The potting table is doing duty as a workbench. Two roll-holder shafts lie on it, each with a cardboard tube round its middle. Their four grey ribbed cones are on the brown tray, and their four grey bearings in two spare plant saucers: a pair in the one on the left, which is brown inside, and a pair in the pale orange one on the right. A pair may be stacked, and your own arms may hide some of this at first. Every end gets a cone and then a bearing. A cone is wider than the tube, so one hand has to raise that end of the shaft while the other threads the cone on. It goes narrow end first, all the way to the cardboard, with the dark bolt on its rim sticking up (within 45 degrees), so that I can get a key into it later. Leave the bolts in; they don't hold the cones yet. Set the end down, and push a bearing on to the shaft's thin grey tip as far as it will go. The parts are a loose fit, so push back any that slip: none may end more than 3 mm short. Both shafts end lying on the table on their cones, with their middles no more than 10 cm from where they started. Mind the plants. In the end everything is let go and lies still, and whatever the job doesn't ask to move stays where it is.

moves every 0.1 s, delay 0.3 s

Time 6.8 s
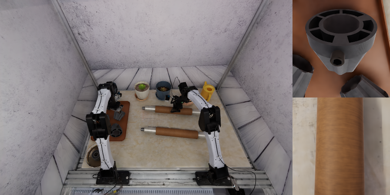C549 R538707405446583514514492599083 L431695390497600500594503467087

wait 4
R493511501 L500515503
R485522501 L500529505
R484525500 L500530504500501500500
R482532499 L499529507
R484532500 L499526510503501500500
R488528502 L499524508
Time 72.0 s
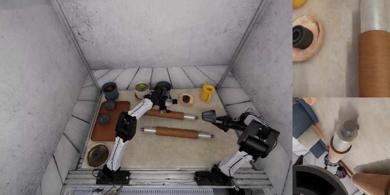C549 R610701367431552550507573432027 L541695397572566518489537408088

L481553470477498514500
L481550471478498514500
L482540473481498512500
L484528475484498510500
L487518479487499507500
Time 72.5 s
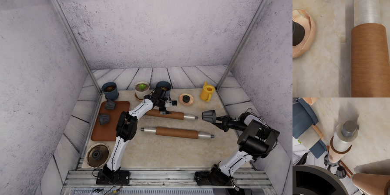C549 R610702367431552550507573432027 L541698396571569516488534407088

L490510484490499506500
L492506488493500504500
L494504491495500503500
L497501495497500501500
L499500497
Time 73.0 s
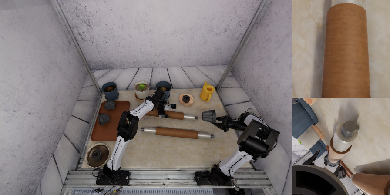C549 R610702367431552550507573432027 L537708391564576508487520403088

L500498499
L500498500
L501498500
L501498500
L501497501
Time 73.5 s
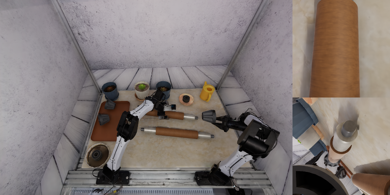C549 R610702367431552550507573432027 L536709389562578505487516402088

L501497501
L501497501
L501497501
L501497501
L509506504501502499500
L516514507
L516515508
L518520506500502500500
L516520503
L515517504
L513515503
L512513503
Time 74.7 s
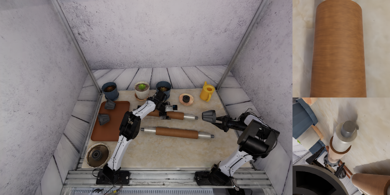C549 R610702367431553549507573432027 L540713390563578504485517402088

L511511504
L510511504
L508511504
L508511504
L508512504
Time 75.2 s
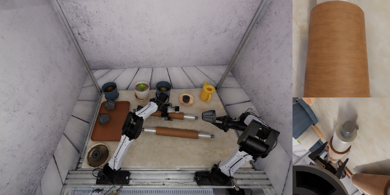C549 R610702367431553549507573432027 L544717390563577503485516402088

L507510504
L505508504
L504508503
L503508504
L503508503
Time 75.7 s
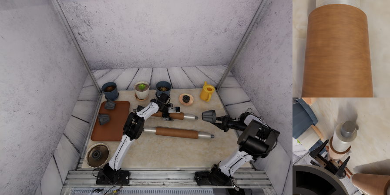C549 R610702367431553549507573432027 L546719391564577503485516402088

L503508503
L501508502
L500509501
L499509500
L498509500
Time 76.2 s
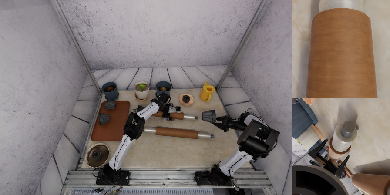C549 R610702367431553549507573432027 L547718391564576503485517403088

L498509500
L498509499
L498509498
L497508499
L497508499499500502460
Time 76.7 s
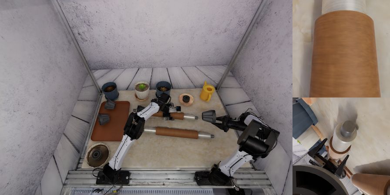C549 R610702367431553549507573432027 L548718392564576504485518403088

L498508498499500502460
L498508499499500502460
L497507498499501502460
L497507498499501502460
L497506498499501502460
L497506498
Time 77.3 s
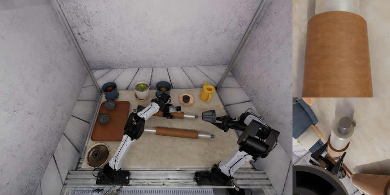C549 R610702367431553549507573432027 L548718392564577505486518403060

L497507498
L497506498
L497507498
L497506498
L497506498
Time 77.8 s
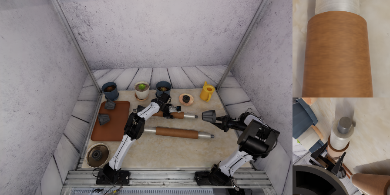C549 R610702367431553549507573432027 L548718392564577504486517403060

L497506498
L497506498
L497506498
L497506498
L497506498
L497506498
L497506498
R502499505502500500490 L497501498
R504499509503500500490 L496496498
R504499509503500500490 L496492498
R503499506 L496487498
R500498503 L495482498
R499497502 L495478497
R499497502 L495473498
R499497502 L496469498
R499498502 L496468499
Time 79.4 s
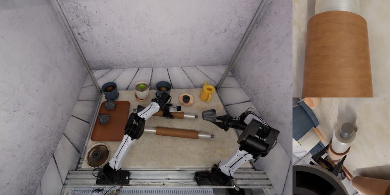C549 R612702369432553550508574433027 L548718392563577503486516402060

R499498501 L496465500503501499490
R499498501 L496462501503500498490
R499498501 L498460502503500497490
R499498501 L499460502503500497490
R499498501 L499460503504500496490
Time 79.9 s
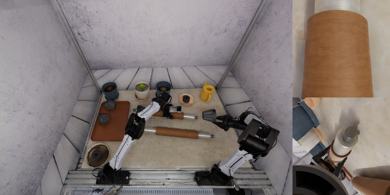C549 R612702369432553550508574434027 L547719391561579501484513402060

R499498501 L500460504505500495490
L500460504505500495490
L500460504504500493490
L499460504504500491490
L499461504504500490490
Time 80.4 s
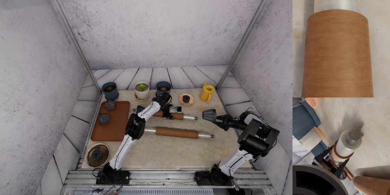C549 R612702369431552551507575434027 L547719390559580499483512402060

L499461505503500488490
L500461506503499487490
L500461507502499486490
L499461507502499486490
L499461508501499486490
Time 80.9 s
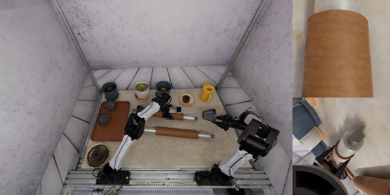C549 R612702369431551551507575434027 L546719389561579500483513402060

L499461508501498486490
L499461508501498485490
L499461508500498486490
L501461509499498486490
L501462510499498486490
